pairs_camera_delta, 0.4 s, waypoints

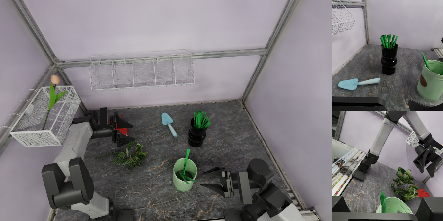R 144 271 625, -99 7 7, -5 -97 22, 37. L -162 107 754, 95 -9 29, 27 71 -65, 74. Camera 858, -2 -66 -75

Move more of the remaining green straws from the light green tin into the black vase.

R: position x=-5 y=+8 z=+11 rotation rx=+0.2 ry=+0.7 rz=+0.7 grip=+1 | L: position x=+0 y=+0 z=+0 grip=-1
